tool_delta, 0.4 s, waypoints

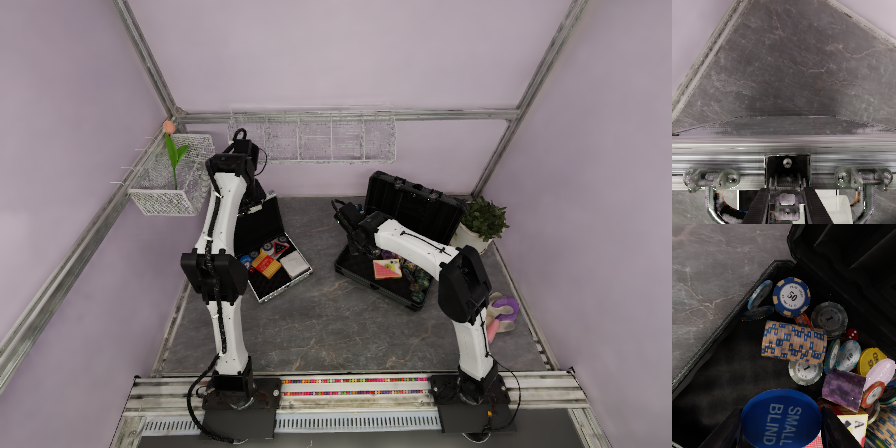R 97 750 530, 13 86 50, 97 -22 12, 47. L -276 622 581, -24 91 35, 83 0 57, 23. Camera 879, 0 78 63, 100 0 0

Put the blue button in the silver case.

R502499499501501500490 L500500500500500500485
